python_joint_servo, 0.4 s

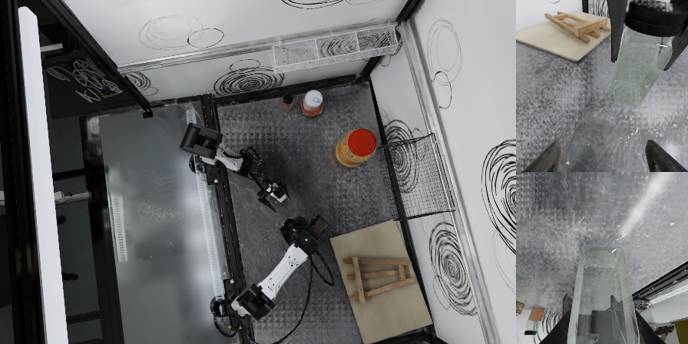R joints 35 108 95 -69 -24 104, 265 -23 136, -16 38 -91, -93 -38 1, 44. L joints -33 80 17 41 30 7, 252 66 90, 45 -81 -37, -85 -52 8, 74. Camera 139 -16 1537, 3 15 -99, 98 -18 0
right.servo_j([0.610, 1.886, 1.653, -1.200, -0.424, 1.822])
right.gripper.move(0.044)
left.servo_j([-0.569, 1.396, 0.305, 0.721, 0.532, 0.125])
left.gripper.move(0.074)

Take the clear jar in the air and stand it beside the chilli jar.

right.gripper.move(0.000)
left.servo_j([-0.609, 1.444, 0.327, 0.837, 0.602, 0.168])
left.gripper.move(0.075)
